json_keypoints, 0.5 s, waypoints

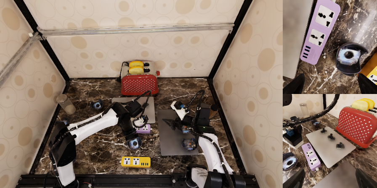R 293 -214 191, 59 74 -32, 78 -62 0, 86. L 245 4 102, 7 -8 -99, -94 -35 -4, 92. Camera -110 -72 903, 61 0 -79, -4 -100 -3
{"right": {"points": [222.6, -303.0, 229.4, 251.4, -180.9, 190.8, 334.7, -247.0, 190.3]}, "left": {"points": [236.3, 12.9, 221.6, 192.4, -15.7, 99.9, 297.5, 23.4, 104.6]}}

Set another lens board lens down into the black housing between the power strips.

{"right": {"points": [222.6, -303.0, 229.4, 251.3, -180.7, 190.8, 334.9, -247.2, 190.3]}, "left": {"points": [349.4, 111.9, 236.2, 364.0, 38.8, 126.5, 432.6, 128.1, 134.2]}}
